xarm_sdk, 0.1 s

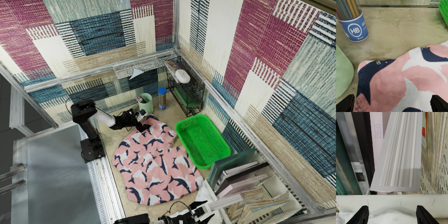R 445 -379 150, 100 -3 -6, -3 -100 -1, 62. L 383 303 64, 87 4 -49, 4 -100 -1, 94. Camera 199 -425 1152, 27 54 -80, 90 -44 0
right.set_servo_cartesian([445.3, -379.5, 150.4, -167.1, -86.5, -14.7])
right.set_gripper_position(560)
left.set_servo_cartesian([382.9, 303.1, 64.4, -179.2, -60.5, 1.5])
left.set_gripper_position(850)

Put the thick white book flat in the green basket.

right.set_servo_cartesian([467.9, -377.5, 162.5, -157.6, -88.6, -24.3])
right.set_gripper_position(564)
